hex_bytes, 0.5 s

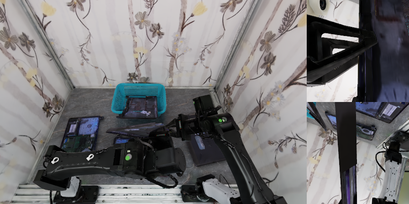R 61 569 315, -81 57 13, 8 33 -94, 28. L 37 508 287, 26 37 89, -91 41 9, 2. Camera 885, 1 77 64, 100 -1 0

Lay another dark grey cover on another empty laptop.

7FD7FE8BC7E880180CCA9800800800800800800FFF
